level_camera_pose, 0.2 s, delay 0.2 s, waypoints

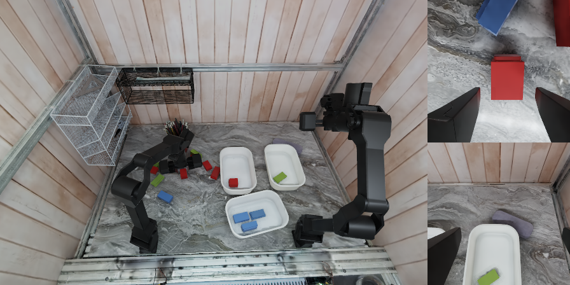R 372 497 514, -3 67 74, 100 0 3, 86. L -148 815 502, -2 99 13, 98 -1 22, 46. Camera 875, 0 77 64, 100 0 0
R593624379497567574600500503086 L463704375498599513598499522046

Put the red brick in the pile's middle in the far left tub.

R593624378498567574600500503086 L463713377498599513598499521044
